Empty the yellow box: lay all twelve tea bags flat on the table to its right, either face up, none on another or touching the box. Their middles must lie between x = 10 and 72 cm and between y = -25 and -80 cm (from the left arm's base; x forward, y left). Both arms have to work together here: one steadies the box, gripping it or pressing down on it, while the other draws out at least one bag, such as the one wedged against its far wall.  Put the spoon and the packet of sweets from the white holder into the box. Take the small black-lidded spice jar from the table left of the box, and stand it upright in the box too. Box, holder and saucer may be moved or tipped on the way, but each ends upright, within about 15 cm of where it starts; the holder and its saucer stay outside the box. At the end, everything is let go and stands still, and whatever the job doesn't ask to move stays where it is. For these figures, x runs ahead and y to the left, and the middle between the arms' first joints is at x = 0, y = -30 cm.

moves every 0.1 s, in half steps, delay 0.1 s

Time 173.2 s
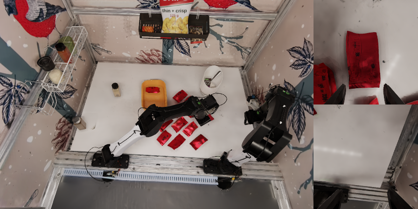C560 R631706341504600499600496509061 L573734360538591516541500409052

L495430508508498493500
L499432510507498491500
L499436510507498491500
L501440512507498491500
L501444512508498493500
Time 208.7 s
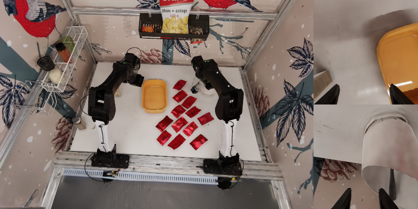C560 R589707411558577526464496593036 L469712413510592538595502470070

R498504500 L420478469486484503500
L406474468486480503500
L420470475490484503500
L426464477492486501500
L436462478494488500500
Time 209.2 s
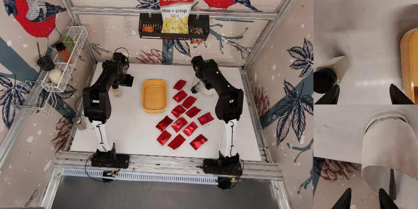C560 R589707411558577526464496593036 L454713411505595531598501482070

L436462478494488502500
L439466480494488502500
L449468479494492502500
L459470481494494502500
L465476482494496502500
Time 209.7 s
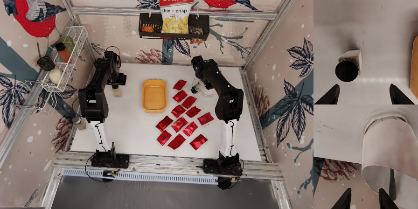C560 R589707411558577526464496593036 L444710410502596528600500491070

L467478482
R500504498 L469482484494498502500
R500504498 L471484484494498502500
R500504498 L471484486
R500504498 L473488486494498502500
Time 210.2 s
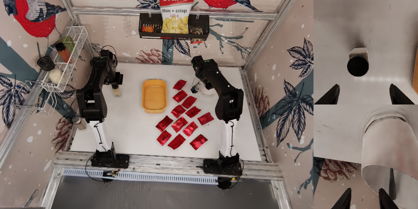C560 R589707411558577526464496593036 L439708409501596527600501494070

R500504498 L477490485494500502500
L483490487
R502504498 L487490489
R500504498 L489492489
L489492489
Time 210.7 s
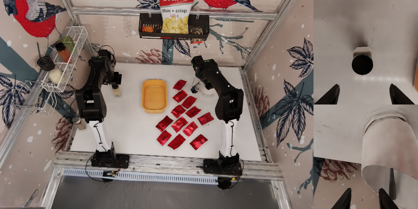C560 R589707411558577526464496593036 L438708409501596527600501495070

L489492489
L489494491
L491496493
L496500494
hold
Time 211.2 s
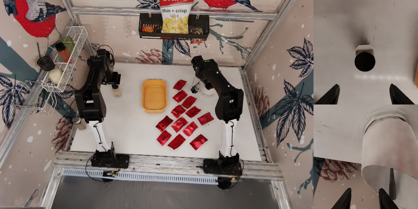C560 R589707411558577526464496593036 L437707407501597525600501494070

hold
hold
hold
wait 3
R520522503498504502500
R540542505498506502500
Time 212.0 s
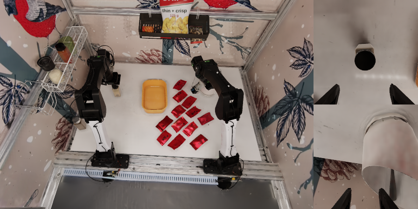C560 R589707411558577525464496593036 L437707407501597525600501494070

R553560513500506502500
R558562522
R540546527506500502500
R522530531508496501500
R508514528508496501500
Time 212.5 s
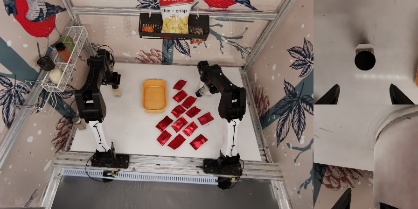C560 R600719410559578519470499595036 L437707407501597525600501494070

R501506520506496502500
R501500516504496502464
R501500512502496500464
R503500508502496500486
R502500506
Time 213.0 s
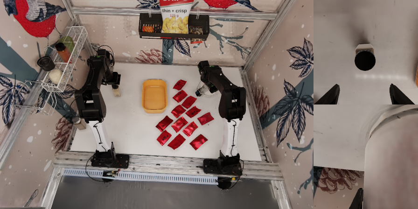C560 R600720412558578522469496595005 L437707407501597525600501494070

R502502504
hold
R502478500
R502454500
R502432500
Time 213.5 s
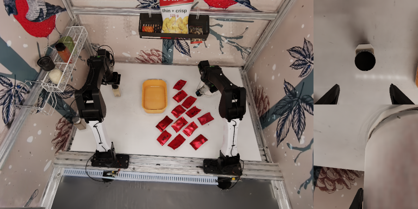C560 R600719413558578522467498594005 L437707407501597525600501494070

R500414504
R500428506506502500496
R500452502506504500496
R502472498
R502478500
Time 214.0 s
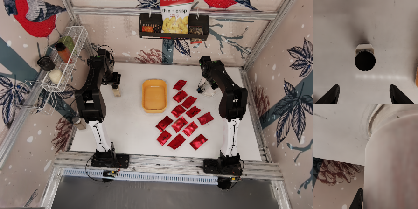C560 R600712412558579521466500594005 L437707407501597525600501494070

R500476506506504500496
R501476510508504499496
R501478510510504499496
R500484506508504499496
R500490502
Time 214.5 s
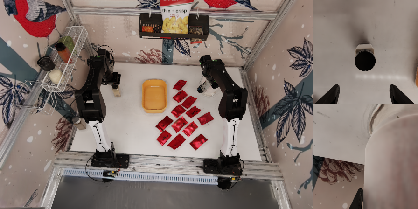C560 R600710413558579521467499594005 L437707407501597525600501494070

R502490502
R502490502
R500490502
R500490502
R502490502
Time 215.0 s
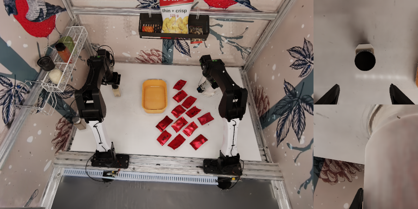C560 R600710413558579521468498595005 L437707407501597525600501494070

R502494500
R500496500
hold
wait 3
R482496503511508509496
R462492509523516517496
